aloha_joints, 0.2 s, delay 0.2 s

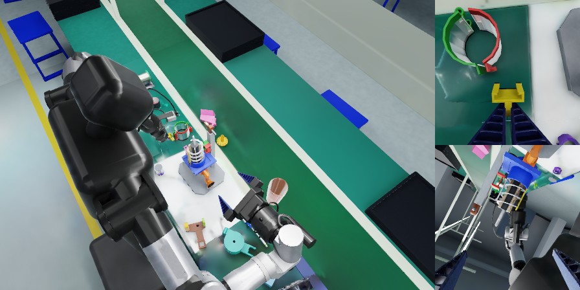R joints -11 -64 1 -87 -137 91 -32, 285 -224 326, 1 94 -34, -87 -16 -47, 103. L joints -15 71 -57 -138 14 67 17, 248 230 88, 42 -6 -91, -11 -99 1, 8. Camera 26 -536 1228, 29 45 -84, 83 -55 0
[-0.266, 1.232, -0.997, -2.405, 0.245, 1.173, 0.291, 0.07, -0.198, -1.123, 0.017, -1.515, -2.392, 1.584, -0.554, 0.99]

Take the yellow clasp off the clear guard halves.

[-0.226, 1.067, -1.072, -2.328, 0.057, 1.187, 0.332, 0.00, -0.198, -1.123, 0.017, -1.515, -2.392, 1.584, -0.554, 1.00]
